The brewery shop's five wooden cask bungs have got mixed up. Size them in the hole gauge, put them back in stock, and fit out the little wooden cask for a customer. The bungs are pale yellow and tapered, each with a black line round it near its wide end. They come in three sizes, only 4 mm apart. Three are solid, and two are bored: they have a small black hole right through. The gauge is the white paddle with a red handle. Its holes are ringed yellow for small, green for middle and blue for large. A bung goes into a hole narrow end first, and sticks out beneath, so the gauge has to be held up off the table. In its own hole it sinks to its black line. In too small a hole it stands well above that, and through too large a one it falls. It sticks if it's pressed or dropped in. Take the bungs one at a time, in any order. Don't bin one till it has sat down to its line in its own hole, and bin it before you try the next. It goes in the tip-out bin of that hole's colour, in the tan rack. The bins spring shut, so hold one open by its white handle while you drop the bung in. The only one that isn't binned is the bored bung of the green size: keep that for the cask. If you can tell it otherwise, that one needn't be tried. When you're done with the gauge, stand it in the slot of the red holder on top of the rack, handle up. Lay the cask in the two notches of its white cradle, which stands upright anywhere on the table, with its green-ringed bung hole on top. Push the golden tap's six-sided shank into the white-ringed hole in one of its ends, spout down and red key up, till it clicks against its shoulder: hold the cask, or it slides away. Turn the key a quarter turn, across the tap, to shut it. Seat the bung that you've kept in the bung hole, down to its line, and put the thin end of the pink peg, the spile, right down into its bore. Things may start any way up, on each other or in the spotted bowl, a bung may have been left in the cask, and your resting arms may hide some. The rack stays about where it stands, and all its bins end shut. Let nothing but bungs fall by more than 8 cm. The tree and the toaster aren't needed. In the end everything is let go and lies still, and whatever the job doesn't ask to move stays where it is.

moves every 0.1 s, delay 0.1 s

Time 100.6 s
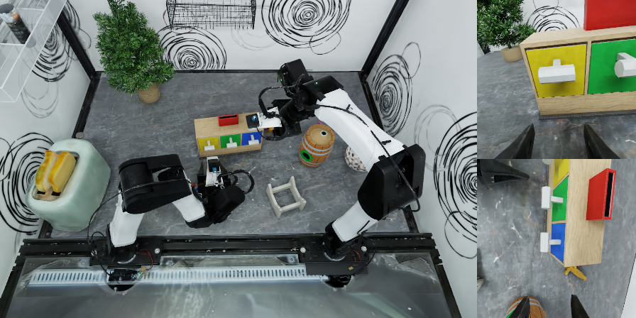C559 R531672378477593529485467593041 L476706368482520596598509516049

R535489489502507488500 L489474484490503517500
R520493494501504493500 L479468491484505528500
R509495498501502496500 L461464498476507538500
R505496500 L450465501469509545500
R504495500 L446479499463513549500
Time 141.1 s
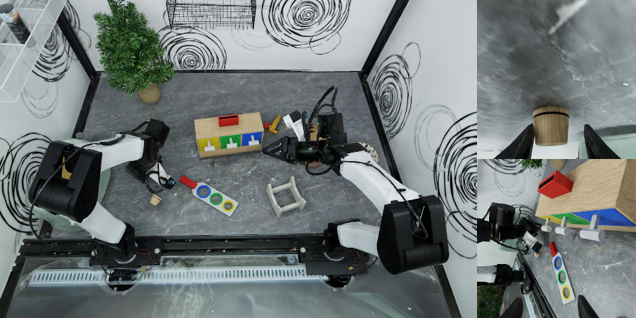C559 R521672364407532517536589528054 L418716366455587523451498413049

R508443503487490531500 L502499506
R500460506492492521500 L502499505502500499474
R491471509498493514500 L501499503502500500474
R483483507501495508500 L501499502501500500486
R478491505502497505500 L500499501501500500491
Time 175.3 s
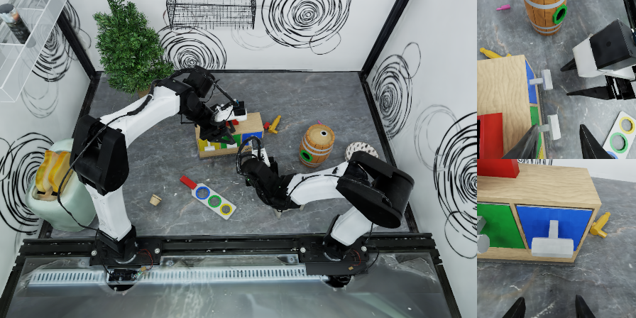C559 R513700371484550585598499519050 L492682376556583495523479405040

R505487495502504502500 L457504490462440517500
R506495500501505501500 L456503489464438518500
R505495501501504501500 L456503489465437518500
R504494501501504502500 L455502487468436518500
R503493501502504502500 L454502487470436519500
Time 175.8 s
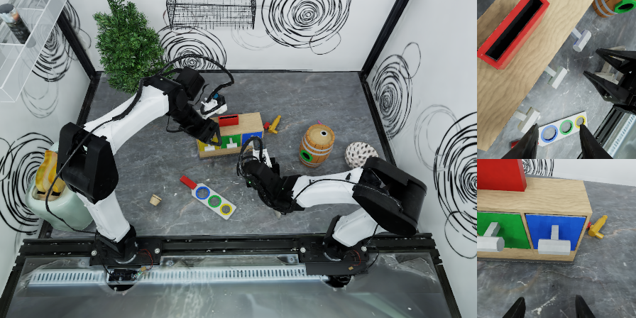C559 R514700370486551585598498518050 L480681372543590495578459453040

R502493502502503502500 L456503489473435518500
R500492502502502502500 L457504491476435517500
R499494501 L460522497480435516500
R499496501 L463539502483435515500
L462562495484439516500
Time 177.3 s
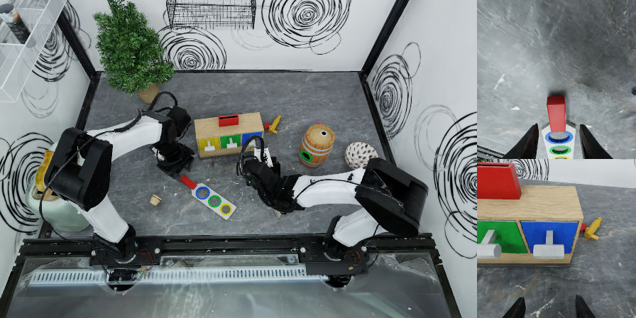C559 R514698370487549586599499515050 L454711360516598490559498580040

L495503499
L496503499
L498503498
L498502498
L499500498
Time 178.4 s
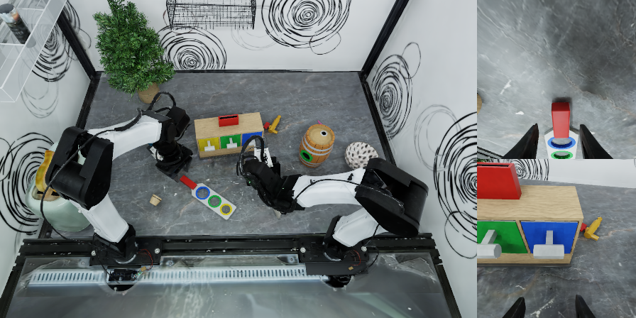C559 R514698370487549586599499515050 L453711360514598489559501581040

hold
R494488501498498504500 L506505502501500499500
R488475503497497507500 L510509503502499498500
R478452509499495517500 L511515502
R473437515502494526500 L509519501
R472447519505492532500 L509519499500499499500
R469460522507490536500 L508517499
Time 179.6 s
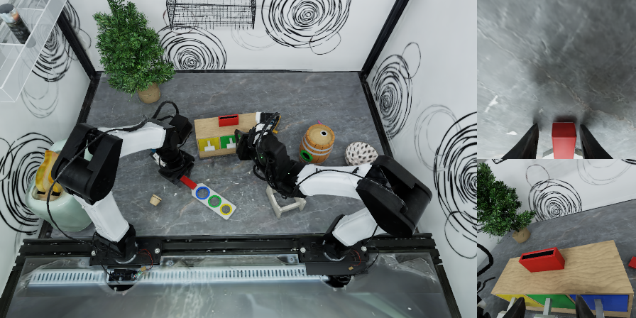C559 R502680383457527586585545529050 L454719359514598489558501581040

R497498500502497508500 L506503500
R498498499501498505500 L506503500
R499500498500499504500 L506502500
R500503498 L505502498499500499460
R501504498 L504502497498501499460
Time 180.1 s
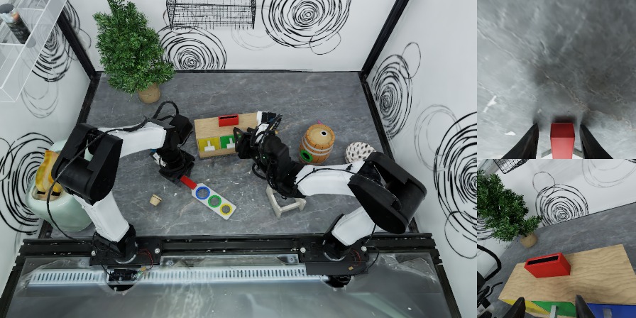C559 R501678384454522586581549531050 L454719359514598489557501582022

R501505498 L503496496498501500479
R501505499 L501490494497501501478
R500503500 L501477500500502501478
R500502500 L502463507504503501490
L508441522515506500490
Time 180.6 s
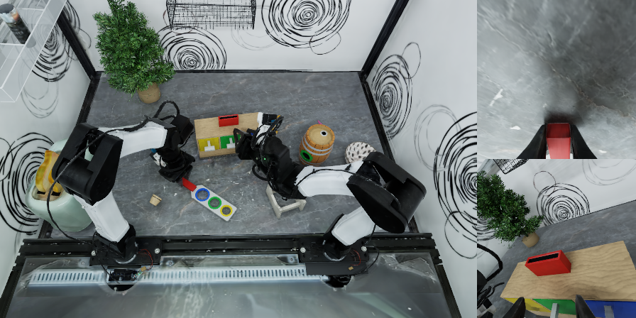C559 R501679383453522585580550531050 L454715359512599489558502581022

L511424531524509500490
L512410532529511500490
L510405530531511501490
L505404521530510501490
L501403514530509501490
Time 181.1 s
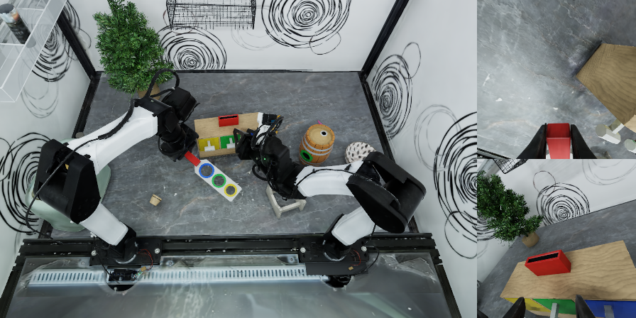C559 R501679383453522585580550531050 L461686370515597520566475571022

L496401506531508500490
L492399501532507500490
L488396496533505499490
L484395494534504499490
L482400499537505504490
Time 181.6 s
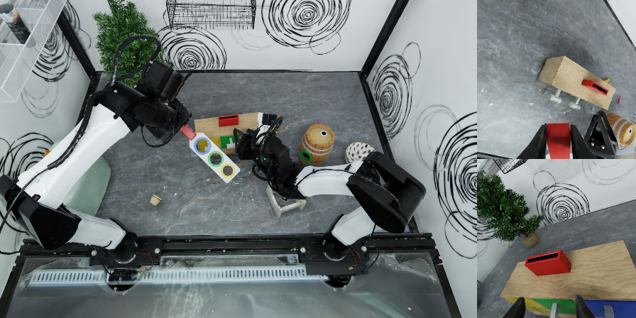C559 R501679383453522585580550531050 L460649370521583552571451551022

L480405505539505509490
L493425531540506525490
L507439555541506538490
L528455570539504546490
L540462573538501549490
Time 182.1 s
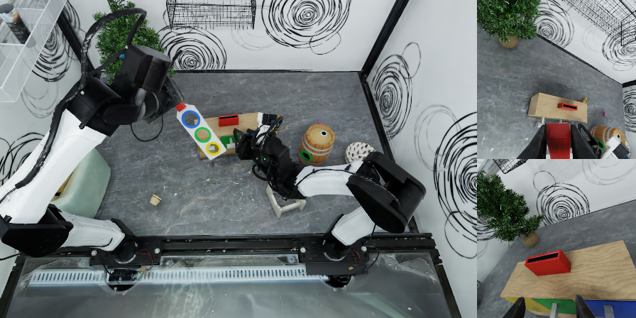C559 R501679383453522585580550531050 L461629380507562578590462521022

L550462560537497540490
L554454547539494530490
L553459529535493517490
L550468515531493509490
L531478506523494503490
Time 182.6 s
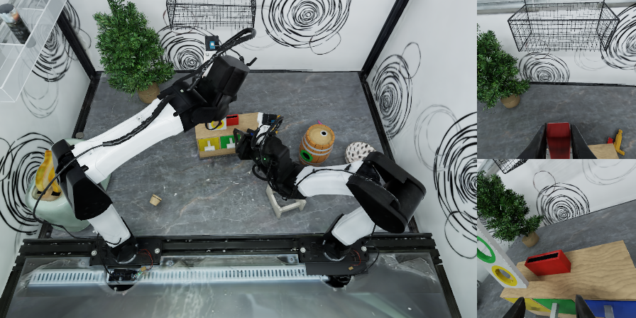C559 R501679383453522585580550531050 L488632396489533594599503510022

L515486501516494500490
L501484502511494497490
L497480502509495495490
L496479502508495495490
L495480503508495495490
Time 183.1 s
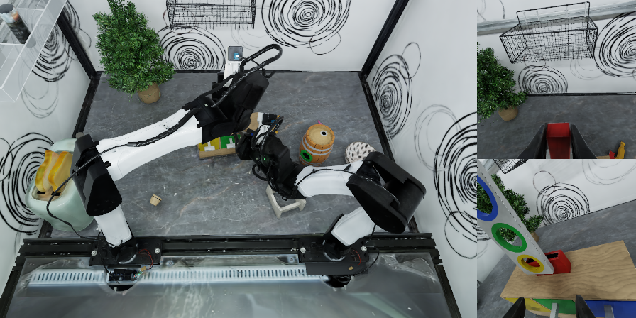C559 R501679383453522585580550531050 L493634396487525596599508511022

L495480503508495494490
L495480503507496494490
L496482502506497494490
L498485501505498495490
L499487501504499495490
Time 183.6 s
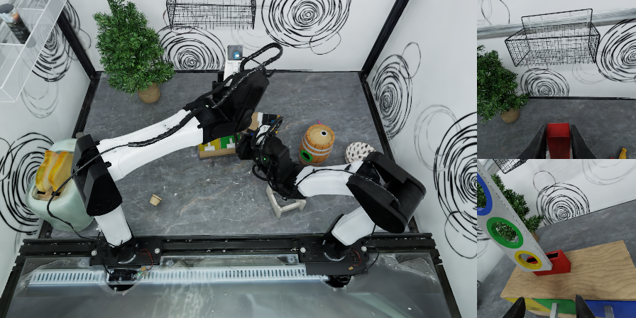C559 R501679383453522585581550531050 L492631396484522596599506515022

L499490501503499496490
L500493500502500497490
L500495500
L500496500
L499497500
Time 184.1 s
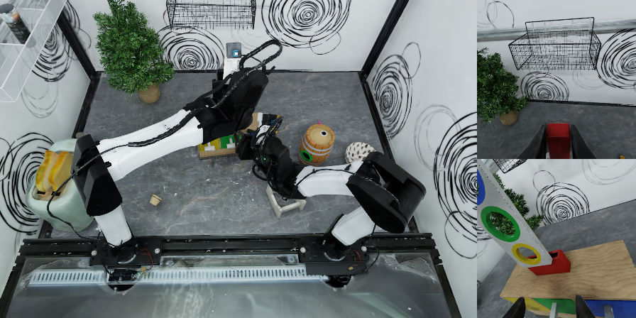C559 R501679383453522585581550531050 L492629397484519597599503516022

L499498499
L499498499
L499498500
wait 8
L501502499
L502499498503500500490
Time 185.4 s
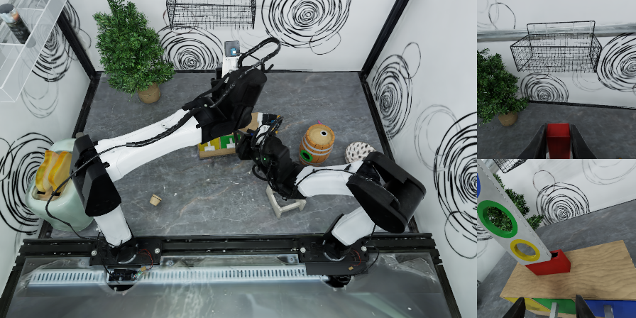C559 R501679383453522585581550531050 L492628397484519597599501516022

L503495498508500498490
L501503495508500500490
L500513493505500503490
L501512494503499504490
L502507496502500503490
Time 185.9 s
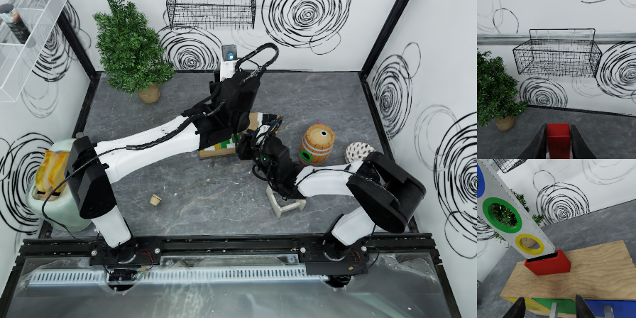C559 R501679383453522585581550531050 L491629396484512598599498516022

L503505496
L503507496500500503490
L503508496499500504490
L503509496498500504490
L503509496498501504490
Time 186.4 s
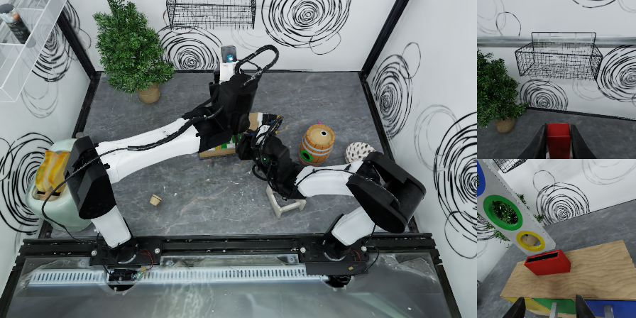C559 R501679383453522585581550531050 L491628396484510598599497517022

L503507498498501503490
L501506499499500503490
L501504500
L500504500
L500504500
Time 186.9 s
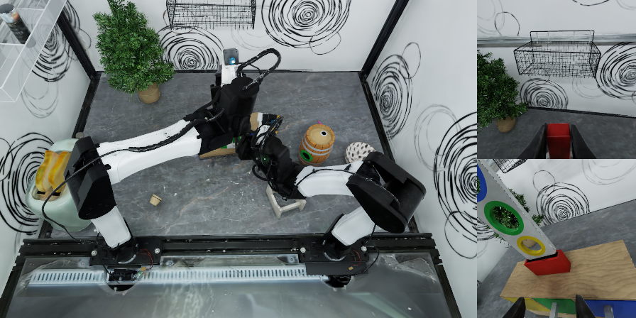C559 R501679383453522585581550531050 L492629395484510598599499516022

L500504500
L500504500
L500504500
L500504500
L500504500
L500504501
L500504501
L500498500
L500493500500500500490
L500494498
L500495497
L500495497
L500493498
L500493498
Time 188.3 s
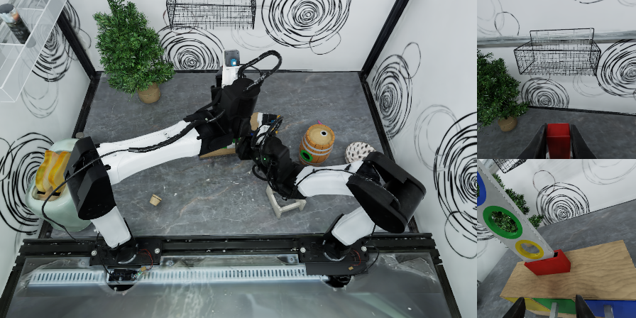C559 R501679383453522585581550531050 L492629395484511598599501516022

L500493498
L500493498
L500493499
L500493499
L500493499
L500493499
L500493499
L499494499
L499495501
L499496502
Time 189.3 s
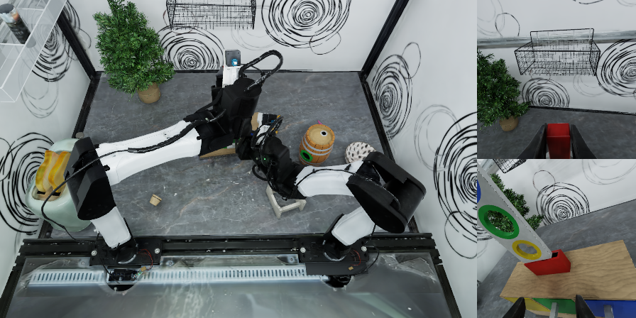C559 R501679383453522585581550531050 L492629394483511598599501516022

L499497502
L500497502
L500497502
L500497501
L501498501
hold
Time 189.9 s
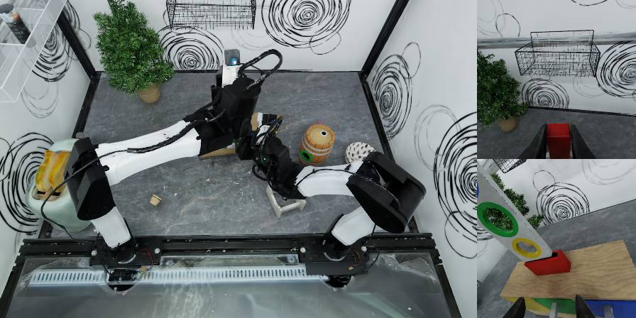C559 R501679383453522585581550531050 L492628394484510598599500516022

hold
hold
hold
L501504501
L501508502
L500508502
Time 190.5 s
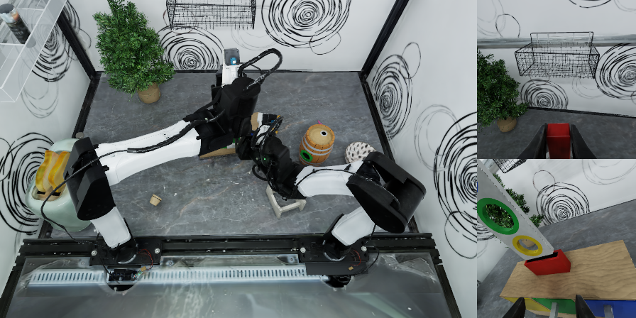C559 R501679383453522585581550531050 L492627394484509598599498516022

L500509502
L500511502498500503490
L499511502498500503490
L499511502498499503490
L499511502498499503490
L499511501498499503490
L499511501498499503490
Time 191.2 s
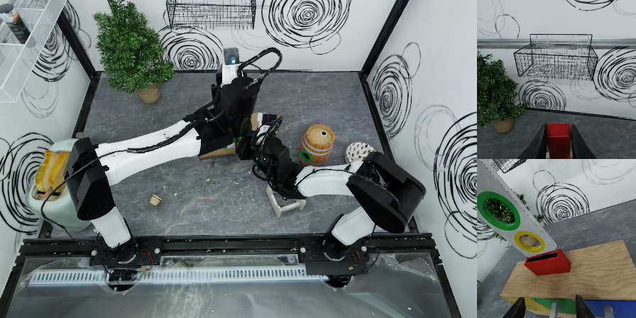C559 R501679383453522585581550531050 L492627394485509598599498516022

L499509501498499503490
L499506501
L500504501
L500503501
L501503501
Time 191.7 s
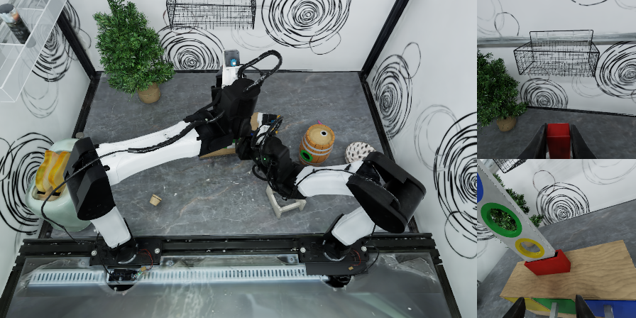C559 R501679383453522585581550531050 L492629394484510598599500516022

L501502501
L501502501
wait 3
L500497500
L500493500
L500493500
L500494500
L500494500
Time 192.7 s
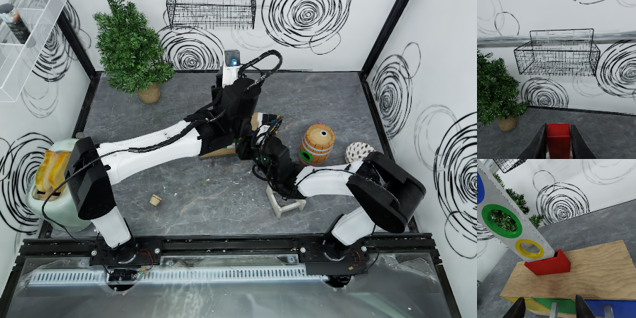C559 R501679383453522585581550531050 L492629394484511598599500516022

L500494500
L500494500
L500494500
L500494500
L500495500
L500496500
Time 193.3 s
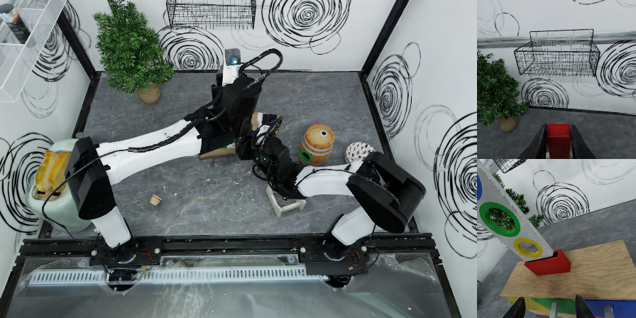C559 R501679383453522585581550531050 L492628394484511598599500516022

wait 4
L500501500
L501502500
L501504500
L501506500501500499490
L501511500
L500516500500500500490
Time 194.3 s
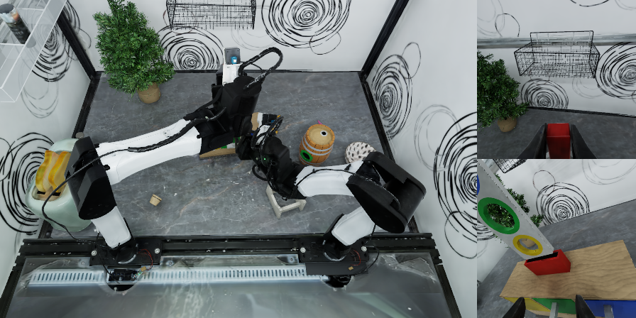C559 R501679383453522585581550531050 L492628395484510598599499516022

L500516500
L500512500
L500508500
L500508500
L500508500
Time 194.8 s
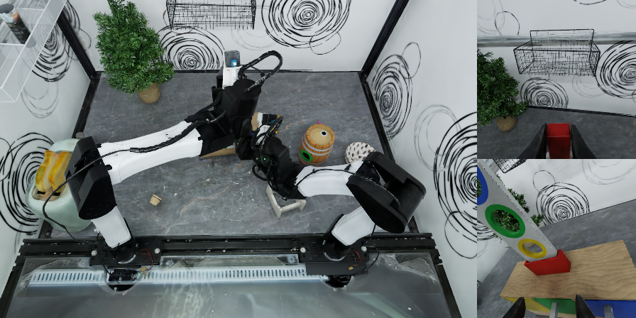C559 R501679383453522585581550531050 L492630395484510598599499516022

L500507500
L501504500
hold
hold
hold
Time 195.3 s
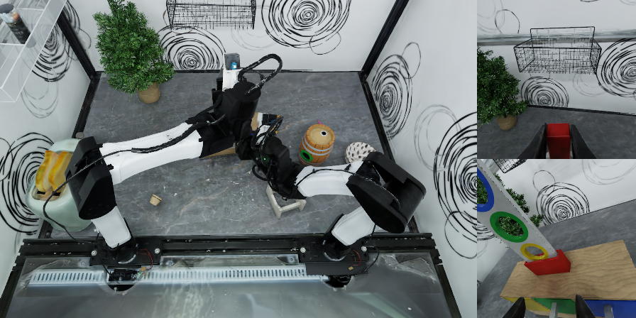C559 R501679383453522585581550531050 L492631395483510598599500517022

R510507498495503496540 L501505500500501499490
R521515496490507492540 L501510500501501498490
R536510491486512490525 L501516500500501499490
R549500488486516490505 L501517500500501500490
R561491486487521490500 L501510500
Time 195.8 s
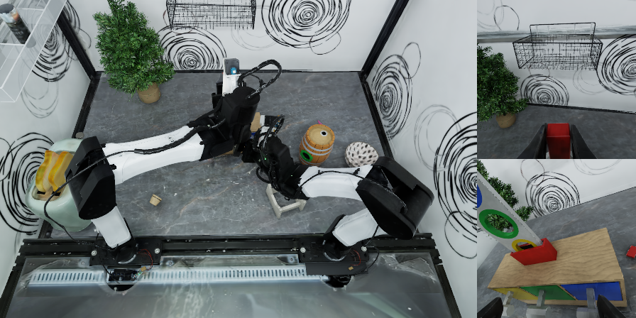C559 R508682380460535585586547521094 L492636394483510598599499517022

R568489484487524490500 L501505500
R576497485486531487500 L502501500500501501518
R584506485485537484500 L502500500500501501518
R589507484487542479500 L502500500500501501516
R593503482490544475500 L501501500
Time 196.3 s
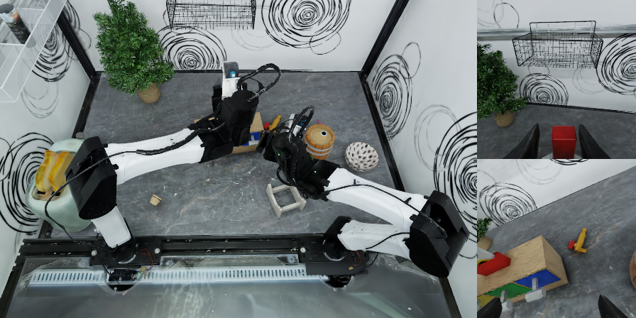C559 R533679376495550586591537484094 L492637394484510598599498517039

R586486484498542476500 L500503500498500502500
R579473487505541477500 L500504499
R560481496506534476500 L501503493497500503500
R544492504506529473500 L502500486497500504500
R528507509503522475500 L503498479494505507500
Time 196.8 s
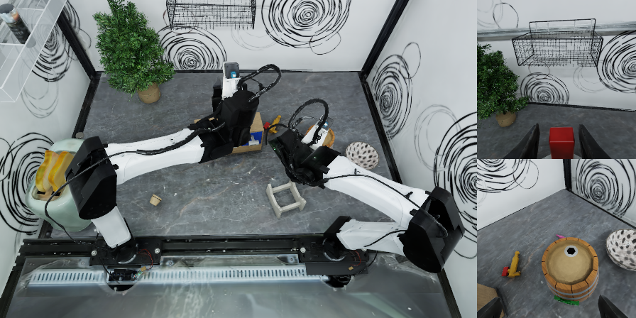C559 R556678374545547576582513444094 L491638394483511598599502517039

R516512512502516478500 L503494473492510509500
R511500508505510486500 L487494476484519514500
R508489505507506492500 L472495481477527517500
R507482502508504496500 L465505481470533518500
R506483501506503497500 L465518480465535520500
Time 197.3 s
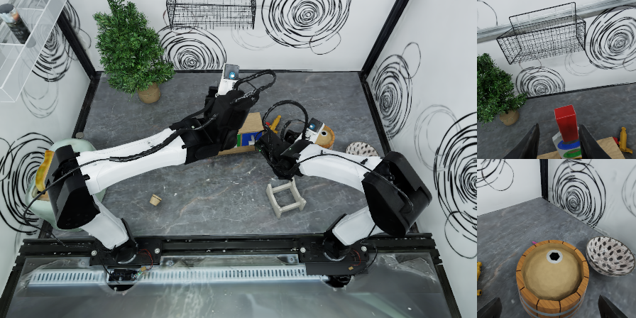C559 R558684377560539570576498435094 L486635388501527596598517494039

R506484501505503497500 L481528471461538519500
R506485501505502497500 L494529462459541516500
R505487500504502497500 L497519449460541509500
R503491499502501497500 L494510440460540503500
R502496499 L497494441467537495500
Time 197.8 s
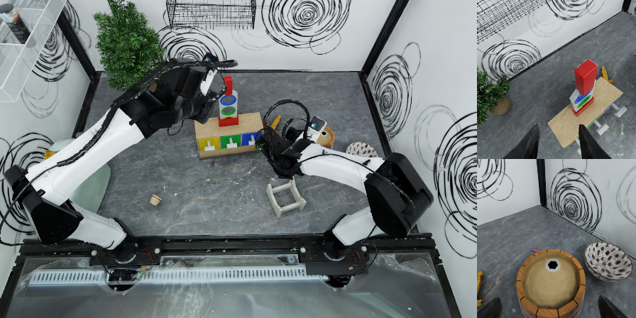C559 R559681377562535570575500434094 L477640381529567568583518447039

L500480445474534488500
L507498459479529487500
L513518470481525487500
L517547485484522487500
L519564496488519486500
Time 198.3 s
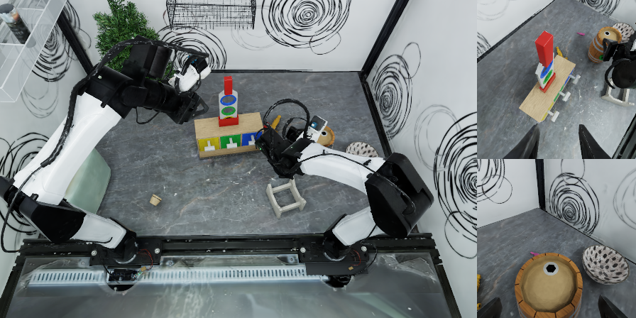C559 R560680377563534570574499433094 L477649371555577532563488423039

L512573496490515486500
L507570493492512486500
L501555488494509487500
L498542486496507489500
L502516491500505490500
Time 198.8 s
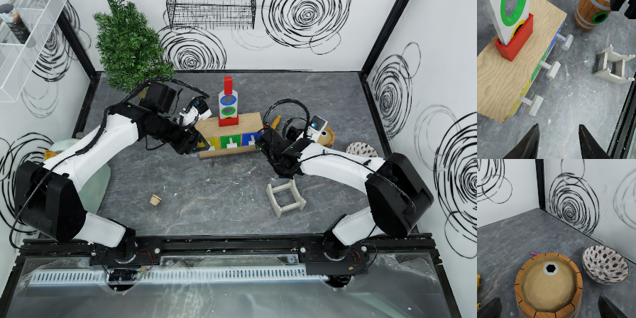C559 R560680377563534570574499433094 L474681366562578513556468423039

L506497496503504492500
L509484500505504493500
L507484500504503494500
L505486497502503495500
L505487497502502496500
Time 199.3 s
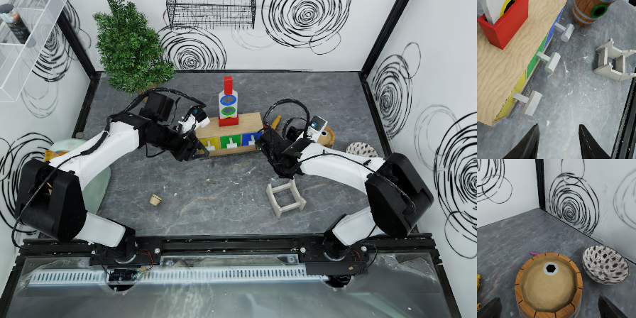C559 R560680377563534570574499433094 L475683366565575512553467422039

L503489497502502497500
L502491498
L502495499
L501498500
hold
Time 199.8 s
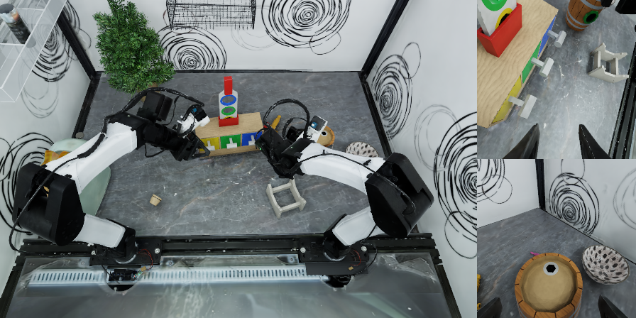C559 R560680377563534570574499433094 L475681366567573512550467420039

hold
hold
hold
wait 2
R500509505500502504500
R500517511501505507500
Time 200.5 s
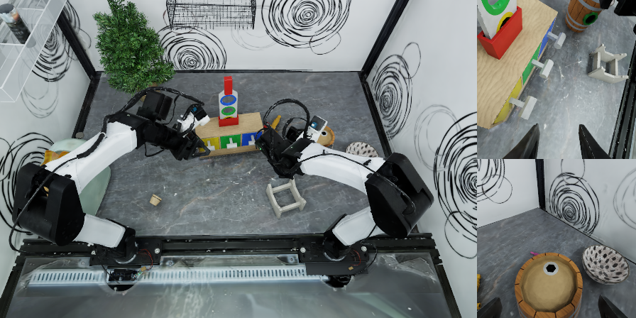C559 R560681378563535569574500433094 L475680366567573513550467420039

R502520512500504505500
R503518511500503503500
R504510507
R505507505500501501500
R504505503
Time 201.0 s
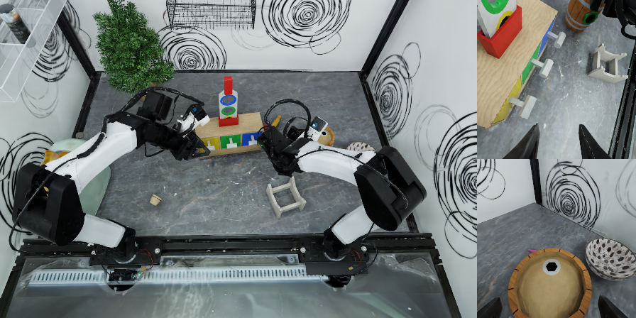C559 R562687380565537567571502430094 L475680366567573512550467420039

R501502503
R500502502
R500502501
R500502501
R501502501
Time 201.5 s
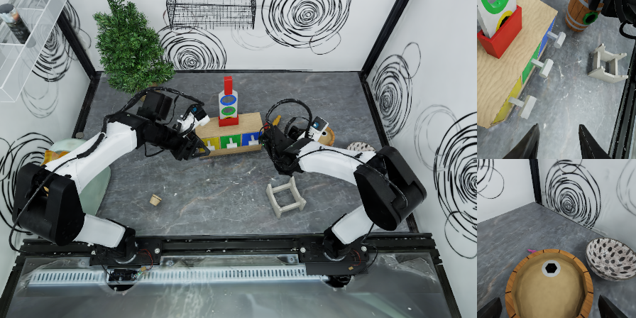C559 R562687381564537567571502430094 L475680366567573512550467420039

R501502501
R501502500
hold
hold
hold
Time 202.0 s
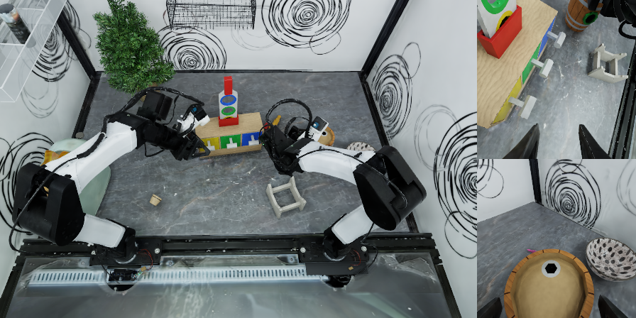C559 R562687381565537567571502430094 L475680366567573512550467420039

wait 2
R501500503499500500500
R502500506497500500500
R504500508
R503499509500499500500
R503498509
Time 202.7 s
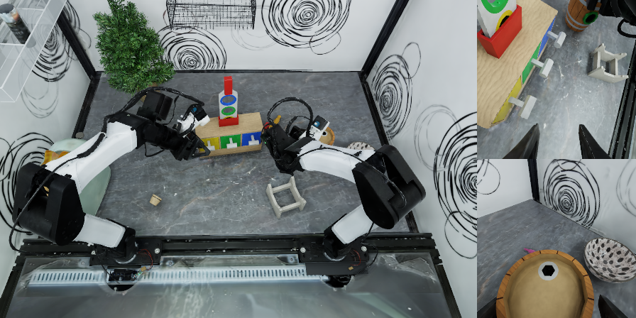C559 R564688382565539565571499429094 L475680366567573512550467420039

R504498507501499501500
R504497506
R503496504
R502496502
R501496501
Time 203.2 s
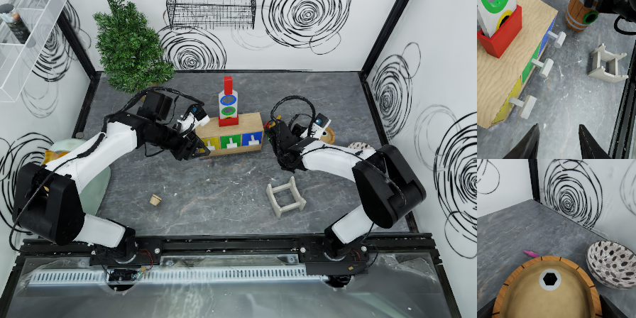C559 R565689384565539565571498430094 L475680366567573512550467420039

R500495500
R500495500
R500495500502501501460
R500495500502501501460
R500495500502501501460
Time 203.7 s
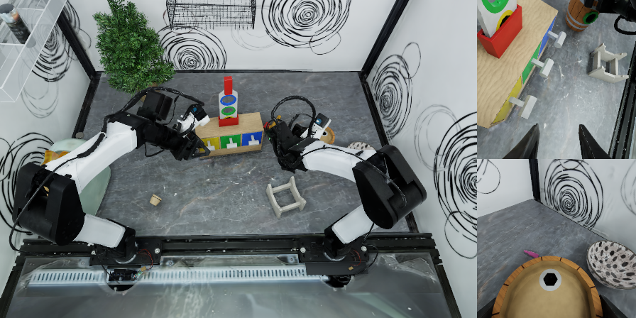C559 R565689384565539565572498430093 L475680366567573512551467420039

R500495500502501501460
R500496500502501500460
R500496501
R500496501
R500496501
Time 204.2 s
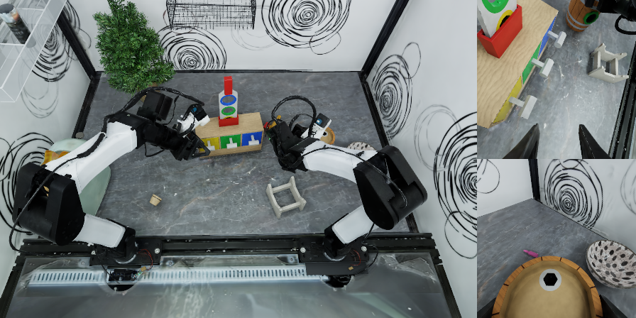C559 R565689384565540565571499430093 L475680366567573512551467420039

R500496502
R500496502
R500496502
R500496502
R500496502
R500496502
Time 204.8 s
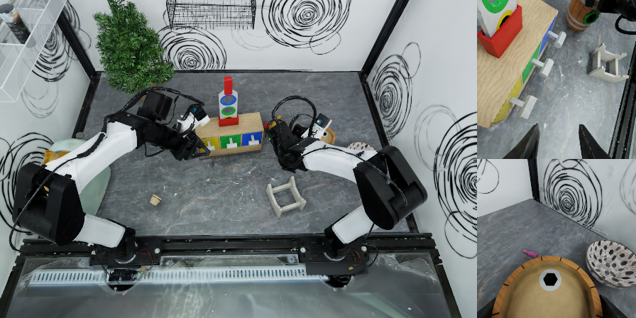C559 R566689384565540565571499430093 L475680366567573512551467420039

R500496502
R500497502
R500497501
R500497501
R500498501
hold
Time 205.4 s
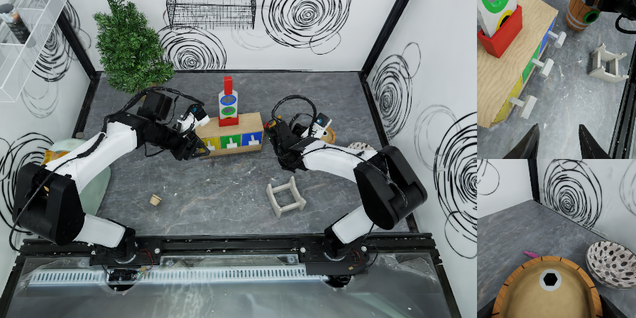C559 R566688384565539565571499429093 L475680366567573512551467420039

hold
hold
hold
hold
hold
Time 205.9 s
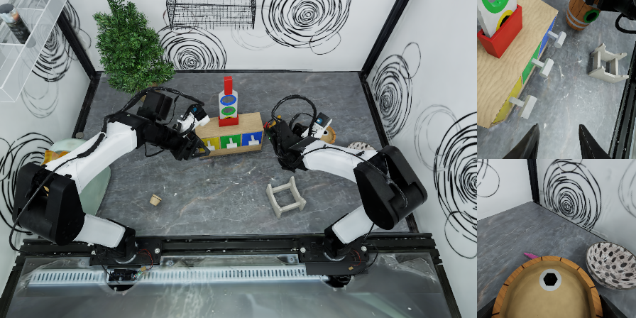C559 R566688384565538565571500429093 L475680366567573512551467420039

R501499499498500500490
R502496498
R502491497496499498490
R502487495495499498490
R500481494489496495490
R497476493485493494490
